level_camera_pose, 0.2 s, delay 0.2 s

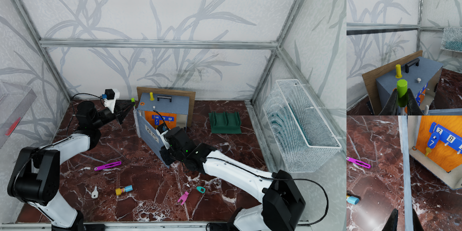R -20 716 433, -45 70 56, 78 0 62, 14. L -168 612 591, 79 -3 62, 62 1 -79, 13. Camera 902, 1 76 65, 100 -2 0
R495679358455570556578500562014 L458653398579497562562501421013

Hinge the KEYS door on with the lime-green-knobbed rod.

L458661398578501562562498422008
